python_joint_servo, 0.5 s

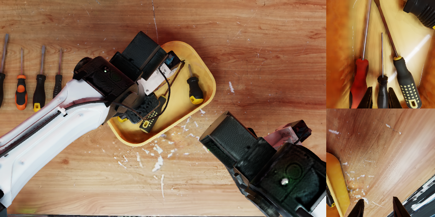R joints 50 78 60 -66 6 106, 176 -138 120, 17 0 -99, -84 -52 -15, 40. L joints -38 109 77 -46 2 12, 305 56 47, 12 -14 -98, -78 -63 0, 22. Camera 159 4 757, 17 0 -99, 1 -100 0
right.servo_j([0.873, 1.353, 1.054, -1.157, 0.108, 1.856])
right.gripper.move(0.040)
left.servo_j([-0.667, 1.910, 1.346, -0.809, 0.043, 0.208])
left.gripper.move(0.022)

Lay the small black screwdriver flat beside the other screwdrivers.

left.servo_j([-0.669, 1.914, 1.375, -0.819, 0.050, 0.215])
left.gripper.move(0.023)
